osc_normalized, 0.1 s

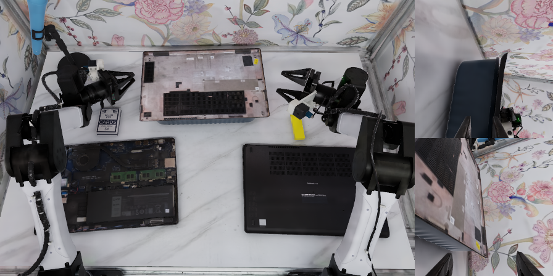R 532 -219 123, 41 91 -6, 30 -7 95, 58. L 586 240 66, 60 -78 -19, 12 -14 98, 21. Camera 1 -5 862, 43 0 -90, 1 -100 0

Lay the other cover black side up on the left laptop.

[0.028, 0.009, 0.001, -0.014, -0.068, 0.032, -0.26, 0.052, -0.002, -0.016, -0.041, -0.023, 0.027, 0.57]
